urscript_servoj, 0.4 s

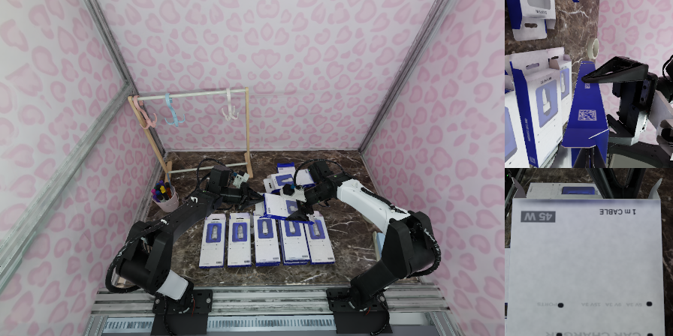R joints 21 93 71 -49 -45 -64, 279 -74 162, -3 74 -67, 100 4 -1, 89. L joints -23 88 56 -7 55 -58, 299 31 198, 10 -93 -36, 5 -36 93, 0. Camera -119 65 876, 64 -1 -77, -1 -100 0
servoj([0.3588, 1.6196, 1.2324, -0.8547, -0.7827, -1.1111]) # right
rq_move(24) # right
servoj([-0.4047, 1.5297, 0.9739, -0.1177, 0.9518, -1.0048]) # left
rq_move(255) # left

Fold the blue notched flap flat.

servoj([0.2883, 1.6208, 1.2269, -0.8521, -0.7908, -1.1107]) # right
rq_move(28) # right
servoj([-0.3851, 1.5315, 0.9720, -0.0384, 0.9546, -1.0236]) # left
